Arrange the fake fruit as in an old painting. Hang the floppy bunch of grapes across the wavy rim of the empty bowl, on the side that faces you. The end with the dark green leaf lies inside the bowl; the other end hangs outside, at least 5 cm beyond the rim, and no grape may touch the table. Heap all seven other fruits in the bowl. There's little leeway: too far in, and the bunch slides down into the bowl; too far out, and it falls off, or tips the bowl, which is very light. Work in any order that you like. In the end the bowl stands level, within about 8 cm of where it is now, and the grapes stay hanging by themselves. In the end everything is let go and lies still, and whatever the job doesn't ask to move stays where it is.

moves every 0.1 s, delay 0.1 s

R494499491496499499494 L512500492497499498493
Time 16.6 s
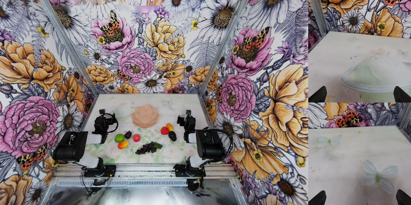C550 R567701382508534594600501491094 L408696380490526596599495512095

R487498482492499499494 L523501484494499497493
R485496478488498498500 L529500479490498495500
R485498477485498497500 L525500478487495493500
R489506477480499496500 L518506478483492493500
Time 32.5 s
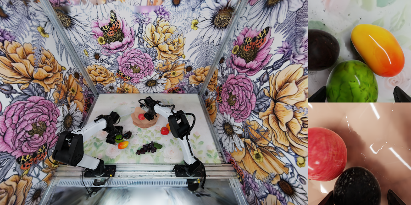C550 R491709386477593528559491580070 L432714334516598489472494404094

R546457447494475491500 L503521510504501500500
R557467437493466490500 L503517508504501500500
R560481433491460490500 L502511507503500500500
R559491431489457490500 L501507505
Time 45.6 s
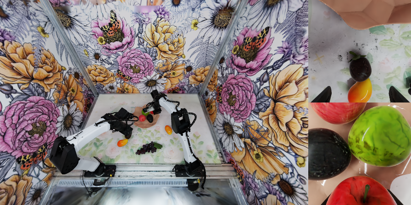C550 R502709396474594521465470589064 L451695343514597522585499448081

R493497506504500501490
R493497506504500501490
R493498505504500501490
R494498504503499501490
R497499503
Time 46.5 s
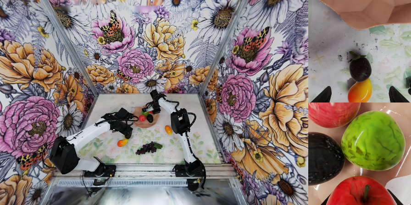C550 R500709398473593524465467588064 L451695343514597522585499448081

R500499500500500500514 L501515501
R500499500500500500514 L501531501
R500499500500500500513 L501544500
L500551499
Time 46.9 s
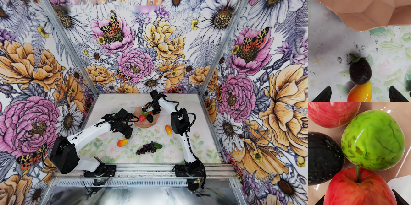C550 R500709398473593524465467588077 L451700342514596522586499448081

R501481500 L501548502
R502464499 L503543504
R513454487498508501500 L502537504
R526455473495515501500 L502533503
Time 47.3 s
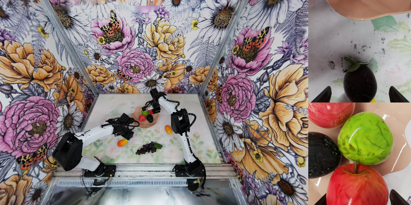C550 R500701398473593525467466588077 L451712342514597522586499448081

R535469461489527502500 L501528502
R538472460488536504500 L500525500
R538477464489543506500 L499520499
R538484465489547506500 L498516497
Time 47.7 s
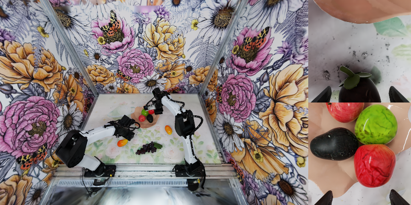C550 R508697387478595521490477597077 L452716344515596524586499448081

R536487466489549506500 L498514496
R535486468491550506500 L497514495497500501500
R535486469492550506500 L496514494497500502500
R535486468492550505500 L496514493497500502500
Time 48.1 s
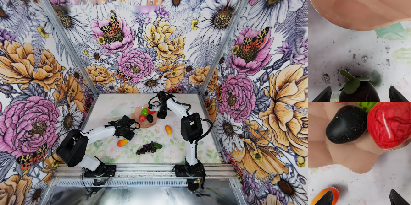C550 R518696376484597518534489593077 L452717344515596524586499449081

R535487468493551504500 L497512493497500502500
R535490466493551504500 L498507496
R535495465494549503500 L500502499
R535497466494548503500
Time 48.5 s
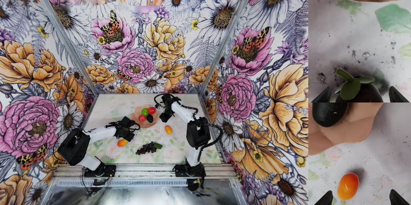C550 R528695366491598516577497564077 L451719343514597522586499449081

R528502473496537502500
R521506480498527502500
R512503489500516501500
R506498496502510501500
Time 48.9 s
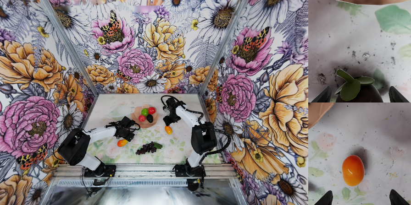C550 R534699360494599513589499545077 L451719343514597522586499449081

R502493501504506502500
R502492500503504502500
R503493498503504501500
R503493498502503501500
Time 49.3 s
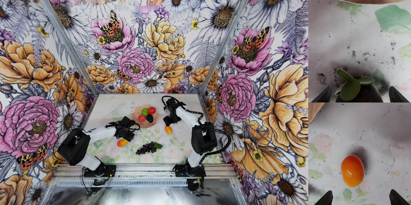C550 R534698360494599515591499541077 L451719343514597522586499449081

R503493498502503501500
R502496499
R501499499
R500501498
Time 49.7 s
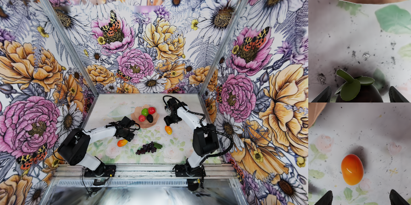C550 R535697360494598517592499539077 L451719343514597522586499449081

hold
hold
hold
hold
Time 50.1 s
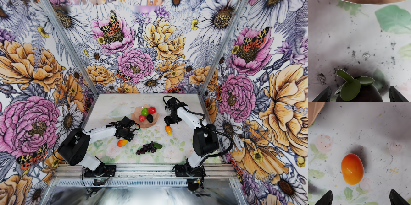C550 R535697360494598516592499539077 L451719343514597522586499449081

L500500500500500500460
L500500500500500500460
L500500500500500500460
L500500500500500500460
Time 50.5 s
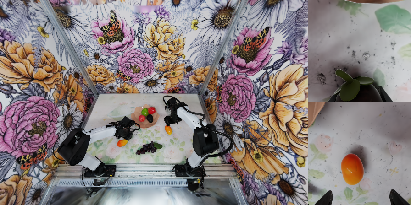C550 R535697360494598516592499539077 L451719343514597522586499449049

L500500500500500500460
L500500500500500500460
L500500500500500500460
L500483500
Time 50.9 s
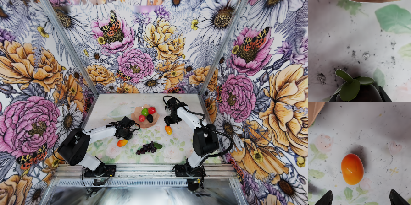C550 R535697360494598516592499539077 L451719343514597522586499449048

L500466500
L502441505501501499490
L506422513504501498490
L512429531505502498490
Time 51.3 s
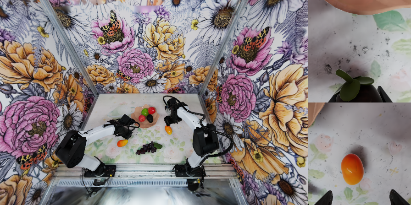C550 R535697360494598516592499539077 L452707344514596523586499448048

L514447543504503499490
L516474556502503501490
L518493564502504502490
L521499568503505501490
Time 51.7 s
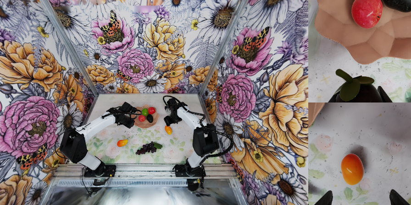C550 R535697360494598516592499539077 L459695361515595526585501448048

L523495570505505499490
L522493567507505498490
L520495561506504498490
L516504547504504498490
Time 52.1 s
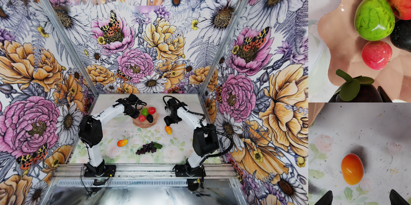C550 R535697360494598516592499539077 L466696382516594529584502446048

L514511539503503499490
L509515526502503499490
L507514521503502499490
L505508516504502498490
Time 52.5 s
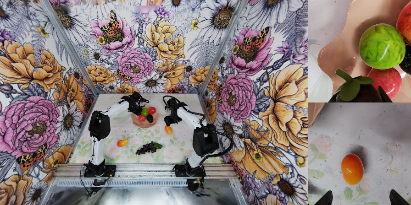C550 R535697360494598516592499539077 L469704389515595527583502444048

L505503516505501497490
L504500514505501497490
L503500511504501498490
L502501509503501499490
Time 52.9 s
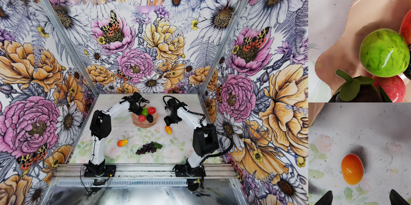C550 R535697360494598516592499539077 L469704391517594530583503444048

L502502507
L501502507
L501502507
L501502506
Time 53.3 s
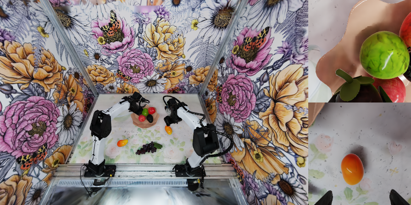C550 R535697360494598516592499539077 L470704392517594530583503444048

L500501504
L500499503
L500498502
hold
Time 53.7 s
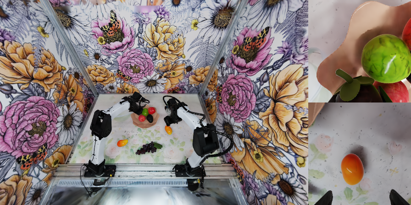C550 R535697360494598516592499539077 L470705393517593531583503444048

hold
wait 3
R494513494500491500500 L501499500500500499514
R487526487500482500500 L501499500500500499514
R487538488500484500500 L501499500500500500513
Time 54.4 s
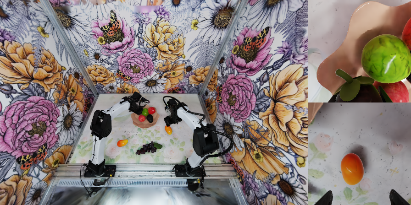C550 R535700358494599514590499544077 L470705393518593531582503444060

R487540495502488501500
R490536505504494503500 L499482498
R492535509504497503500 L498466496
R492533510503498503500 L490460476499502501500
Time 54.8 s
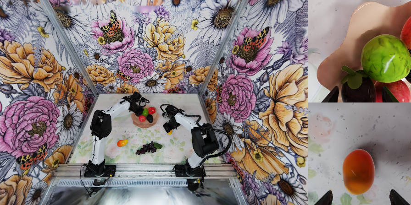C550 R533712354494599514586498551077 L470702393518593531582503444061

R492531508502498503500 L482462456498505502500
R493526507501498502500 L473474432496512504500
R493521506 L470481423495519506500
R494515505 L470489422495524506500
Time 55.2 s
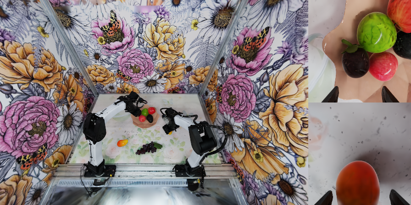C550 R533719356493599516586498552077 L463695378517595526578503437061

R495512502 L471495423494526507500
R495509500 L471499422493528506500
R496509499 L471499421493528506500
R496509498 L471499422493528504500
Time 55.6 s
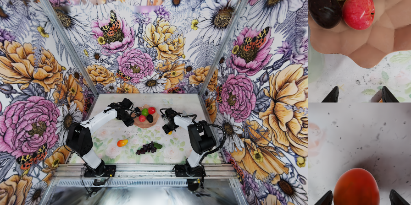C550 R533719357493598517586497552077 L453694355517597516559503419061

R496509498 L472500424493527504500
R496508498 L475501432493524503500
R497505498 L478502439493520503500
R498502499 L482503451494514502500
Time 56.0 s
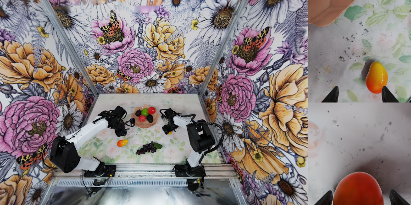C550 R532722356492599515585499552077 L444694337517598509539502408061

L485503459495509501500
L490502471495506501500
L494502480496503501500
L496502485496502501500
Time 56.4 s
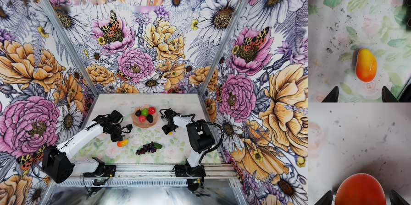C550 R532722356491598515585499553077 L441694330517598506532501405061

L497503487496501501500
L497502487497501500500
L497502487497501500500
L497502489497501500500
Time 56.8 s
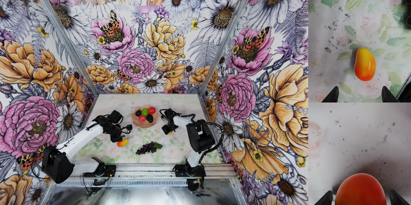C550 R532722356491598515585499553077 L441694329517598505532500405061

L499500493
L500501496
L500501498
hold
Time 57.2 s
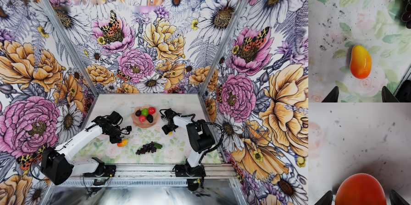C550 R532722356491598515585499553077 L440694327517599503532498405061

hold
hold
hold
R500500500500500500460
R500500500500500500460
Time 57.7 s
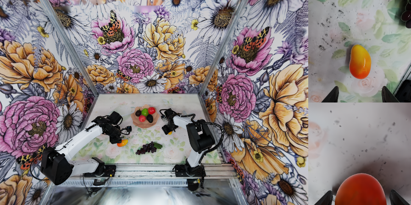C550 R532722356491598515585499553059 L440694327517599503532498405061

R500500500500500500460
R500499500500500500460
R500500500500500500460
R500500500500500500460
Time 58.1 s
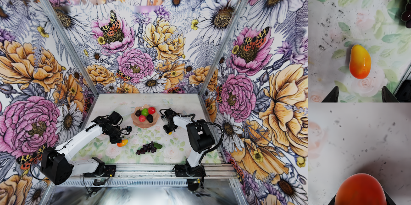C550 R532722356491598515585499553051 L440694327517599503532498405061

R500482500
R500464500
R496439504502500501490
R492419508505499503490
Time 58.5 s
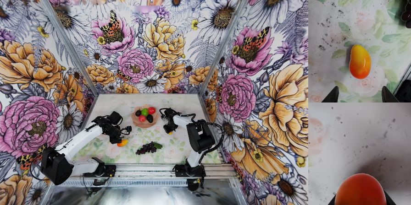C550 R531716356492599513585500553051 L440694327517599503532498405061

R473425516508498505490
R458441519507497506490
R443469523506497506490
R437488529505498506490
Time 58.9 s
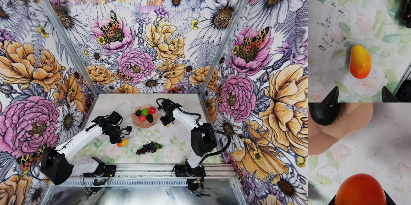C550 R519695364485596523581498558051 L440694327517599503532498405061

R436498535506500507490
R435496541509501508490
R438491543511502509490
R441490542511502509490
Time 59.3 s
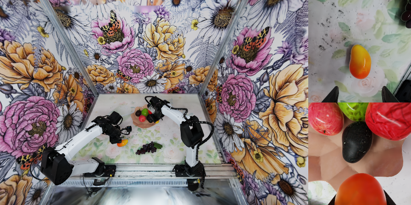C550 R498698373480595525578500562051 L440694327517599503532498405061

R453497536509503507490
R463505532507504505490
R476511525505504503490
R484511521505504503490
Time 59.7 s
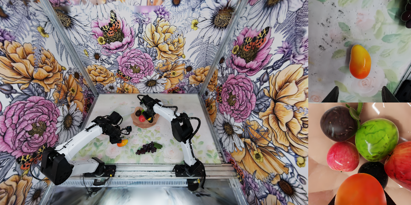C550 R485704380477594527577501563051 L440694327517599503532498405061

R490505517506504503490
R492499515506504503490
R494496513506504503490
R496497511505503502490
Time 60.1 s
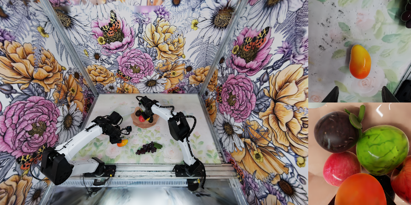C550 R483706382476593529578501563051 L440694327517599503532498405061

R498497509504503502490
R498497508503503502490
R499498507503503501490
R499498508503503501490
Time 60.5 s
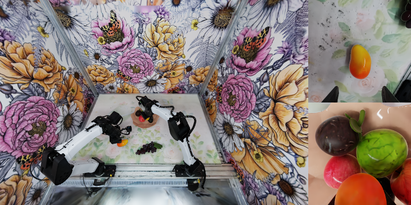C550 R483705383476592530578500562051 L440694327517599503532498405061

R500498507503503501490
R500499505
R500499503
hold
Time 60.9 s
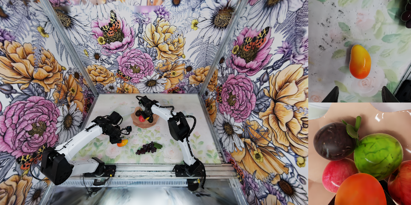C550 R483705384476591533580500560051 L440694327517599503532498405061

hold
hold
hold
R500499500500500500514 L501515500500504500518
R500499500500500500514 L502530500500509500518
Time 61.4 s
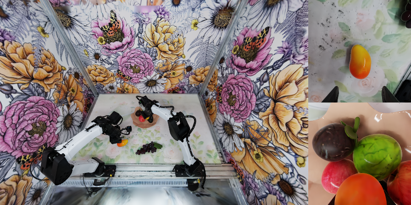C550 R483705385476591533580500560057 L440697326516599502530497405074

R500499500500500500513 L502541500500509500509
L504541505501507499500
R500482500 L506537508502505499500
R501465499 L507533510503503498500
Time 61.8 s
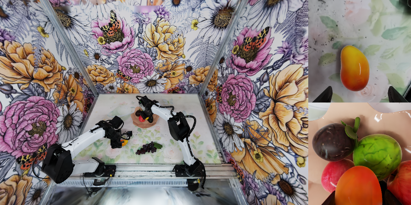C550 R483705384476591533580500560063 L439708325515599499524496403079

R513453493 L506528510503501498500
R527449485 L505525508503500498500
R542464473500497502500 L505519508
R550471469502494505500 L505515507
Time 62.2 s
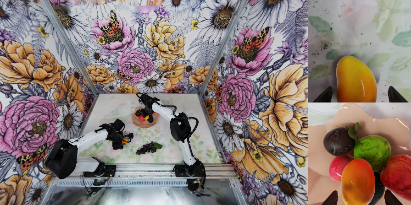C550 R490695380477592532580500560063 L440717326516599501523497403079

R548480471506488511500 L504510506
R537483478510483518500 L503506504
R532484480514478523500 L502504502
R531481480518475527500 L501504501
